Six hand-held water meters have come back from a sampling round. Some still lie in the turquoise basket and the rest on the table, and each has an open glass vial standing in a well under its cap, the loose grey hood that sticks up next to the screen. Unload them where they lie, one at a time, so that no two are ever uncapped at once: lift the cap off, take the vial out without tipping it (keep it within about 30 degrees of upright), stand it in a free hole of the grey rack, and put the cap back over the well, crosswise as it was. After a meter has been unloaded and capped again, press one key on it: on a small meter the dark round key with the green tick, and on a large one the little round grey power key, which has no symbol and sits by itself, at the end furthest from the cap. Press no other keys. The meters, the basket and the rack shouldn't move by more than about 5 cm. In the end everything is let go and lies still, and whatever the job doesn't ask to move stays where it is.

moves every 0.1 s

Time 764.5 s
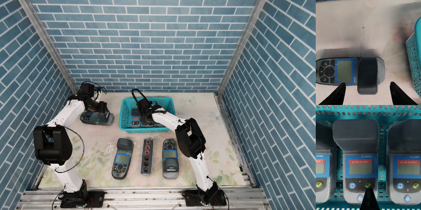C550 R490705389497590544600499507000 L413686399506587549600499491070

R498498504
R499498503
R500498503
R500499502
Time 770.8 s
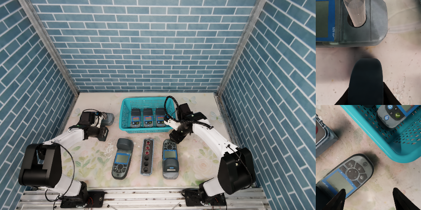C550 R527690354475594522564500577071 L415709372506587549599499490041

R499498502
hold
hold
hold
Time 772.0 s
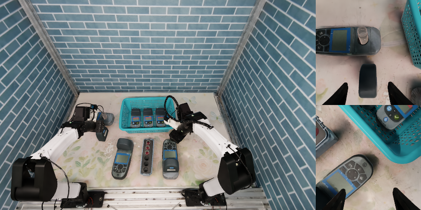C550 R527690354474594522564499577071 L414691373506581558600500490063

L498496508493502500500
L498501525494503500500
L499499547498505500493
L500494561501506500493
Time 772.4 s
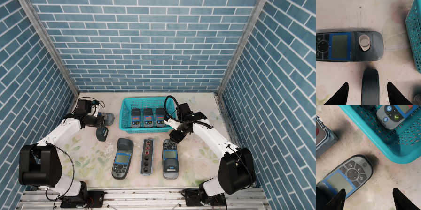C550 R527690354474594522564499577071 L414693382506585553599500489059

L501493557502506499486
L501495548502506499489
L501498530501505499493
L501500520500505499500
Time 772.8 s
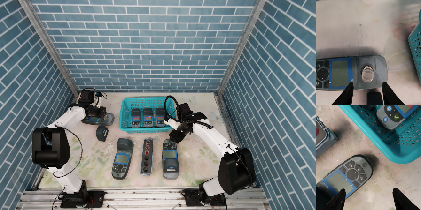C550 R527690354474594522564499577071 L414694397508584553599500486046

L501501511499504499500
L501500507499503499500
L500498504499503499500
L500496502
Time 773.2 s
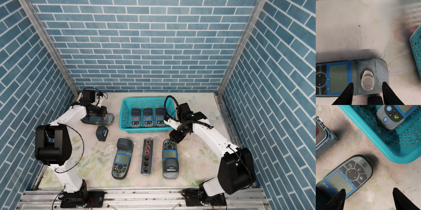C550 R527690354474594522564499577071 L414695399509585552599499484046

L500495502
L500495501
L500495501
L500496501
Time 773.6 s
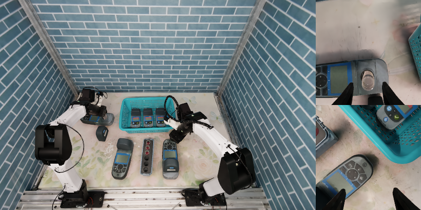C550 R527690354474594522564499577071 L414694400510585552599499483046

hold
hold
hold
hold
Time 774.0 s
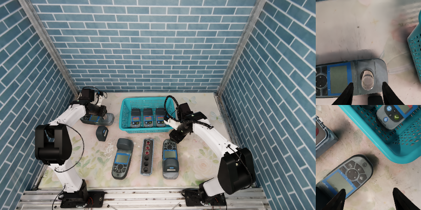C550 R527690354474594522564499577071 L414694400511585552598498482046

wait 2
L501505502
L502511504
L502520505
L502527505
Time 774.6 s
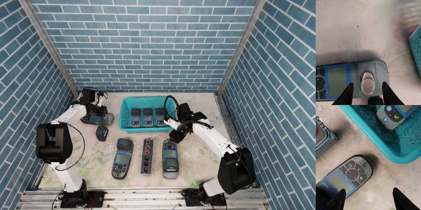C550 R527690354474594522564499577071 L414697401511585551598498482046

L502528502501500500493
L502526500500500500493
L502519500501500500494
L502513501
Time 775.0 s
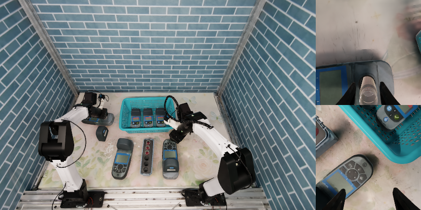C550 R527690354474594522564499577071 L414703401511585551598498482038

L502510499
L502508499
L502508498
L502508497
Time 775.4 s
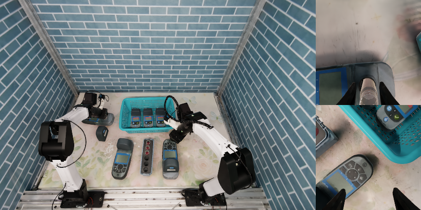C550 R527690354474594522564499577071 L414704402511585552598499482037

L502508496
L502508496
L502507497
L501503499
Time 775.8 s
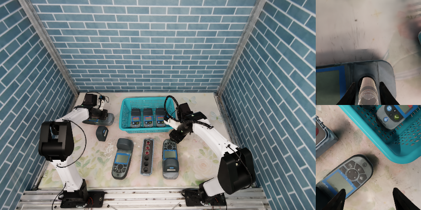C550 R527690354475594522564499577071 L414705401511585552598498482037

hold
hold
hold
hold
L500500499500499500493
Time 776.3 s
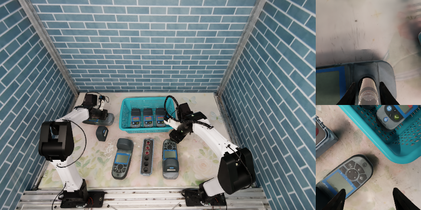C550 R527690354474594522564499577071 L414706401511585552598499482036

L500500500500499500493
L500500500500499500486
L500499500500500501486
L500476504504500501486
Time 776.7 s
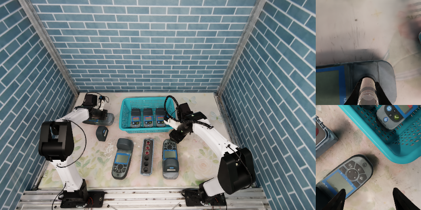C550 R527690354474594522564499577071 L414706401511585552598498482023

L500453507509500501486
L500447506509500501493
L500442506509500500493
L501444505507500500493
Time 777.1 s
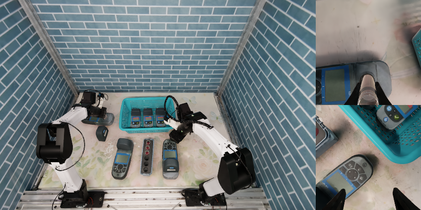C550 R527690354474594522564499577071 L414698401510583554598499483023

L500450503505500500490
L500440502506500500490
L500427500506500500490
L509426491505501501490
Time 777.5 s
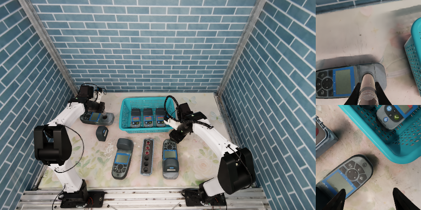C550 R527690354474594522564499577071 L414685403510582557598500483023

L517432481504501501490
L533461458499502502490
L543483442494502503490
L550490434493502504490
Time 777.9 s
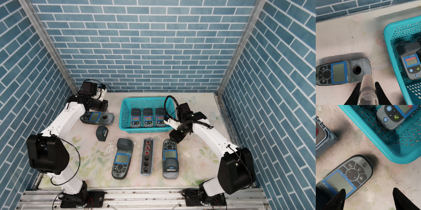C550 R527690354474594522564499577071 L426675392512582556597501478023

L551489433494501504490
L549484436496499504490
L547481437498498504490
L547474440499497503490
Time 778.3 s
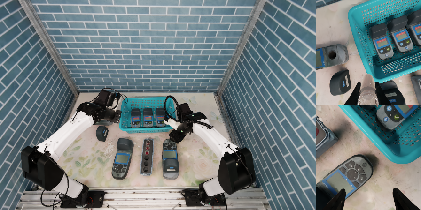C550 R527690354474594522564499577071 L448671372513585551595503470023

L547470442500496502490
L547481444498496504490
L548491446497495506490
L546502445496495507490
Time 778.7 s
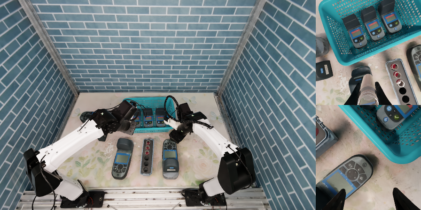C550 R527690354474594522564499577071 L470668353514587548593505465023

L545509445496494508490
L541513448497494507490
L538512452499494506490
L523522463500493507490
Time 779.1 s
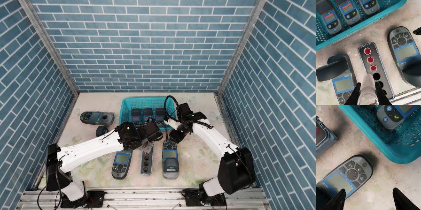C550 R527690354474594522564499577071 L488675334509590542592508461023

L510531473500493508490
L497529488501493507490
L491526498502494506490
L492516504503496503490
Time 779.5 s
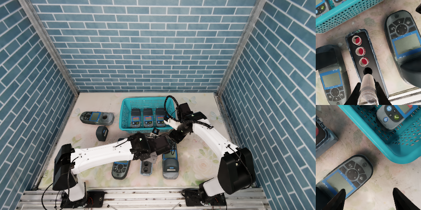C550 R527690354474594522564499577071 L491685327503592540593512464023

L494510505503497502490
L495504505503498502490
L494500504503498502490
L493499504502499503490
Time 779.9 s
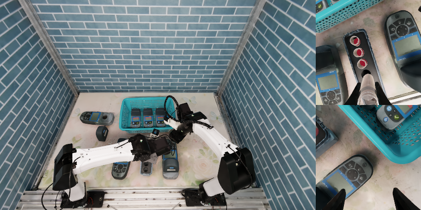C550 R527690354474594522564499577071 L491687328504591541593511466023

L491499504502499504490
L491499503502499504490
L491499503502499504490
L491499502502499504490
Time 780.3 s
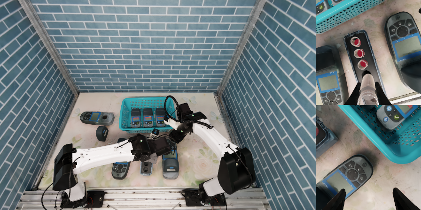C550 R527690354474594522564499577071 L491686328504591542593512466023

L492499501501499504490
L494500500
L496500500
hold
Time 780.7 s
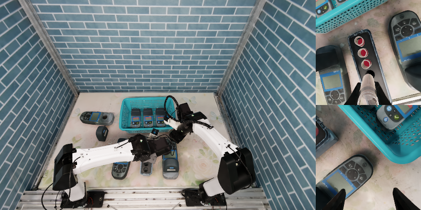C550 R527690354474594522564499577071 L489686329501590543593515467023

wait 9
L502502501
L502505501
L502508502
L500510501
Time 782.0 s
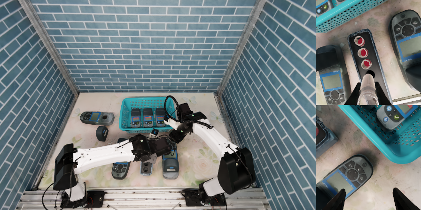C550 R527690354474594522564499577071 L490687329501590543593515467023

L499512501
L499513501
L500512501
L501511502
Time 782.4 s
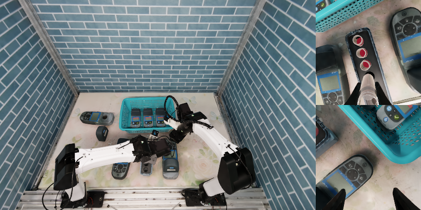C550 R527690354474594522564499577071 L490690329501590543593515467023

L501511502
L501510502
L501509502501500498490
L501510502501500496490
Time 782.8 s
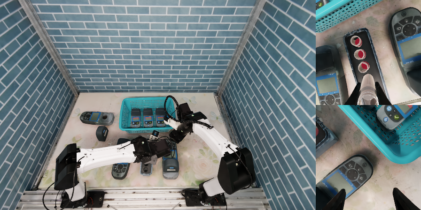C550 R527690354474594522564499577071 L490692329501590543593515467023

L498509500503500492490
L496505500504500487490
L495499499506500483490
L496499499506500482490
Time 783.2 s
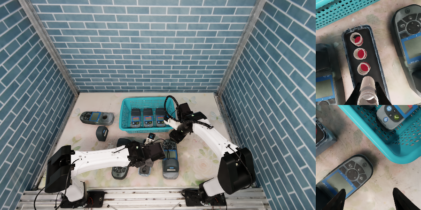C550 R527690354474594522564499577071 L487696328508588546594508467023

L501496501505500486490
L505494502503500489490
L507493503502500493490
L505494502502500494490
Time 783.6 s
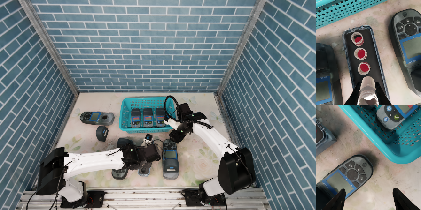C550 R527690354474594522564499577071 L487696328514587548595503468023

L504494502502500495490
L504494502501500495490
L504494502501500495490
L503495501501500496490
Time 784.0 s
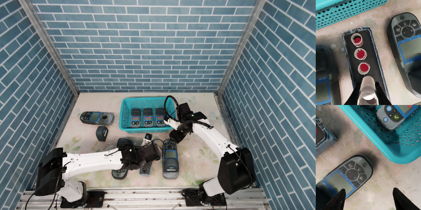C550 R527690354474594522564499577071 L487695328517586549595500468023

L502498501
hold
hold
hold
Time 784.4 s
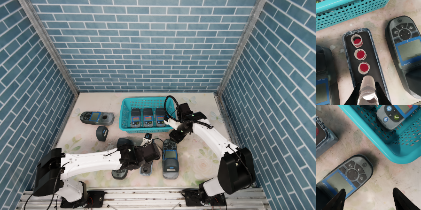C550 R527690354474594522564499577071 L488694329518585550595499468023

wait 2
L500507499
L500512500
L500515500
L500516500
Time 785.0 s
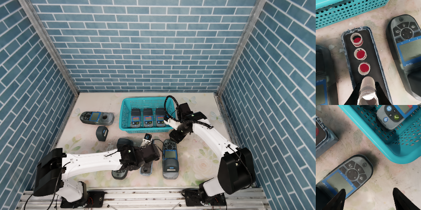C550 R527690354474594522564499577071 L488696329519585550595498468023

L500516500
L501517500
L501514499499501502514
L501511499499501502513
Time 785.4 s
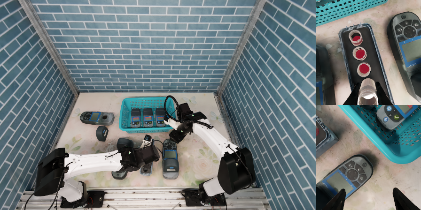C550 R527690354474594522564499577071 L488699329520584550595497468030

L500507499499501502509
L499508499499501503500
L497508498499501504500
L497509498498501504500
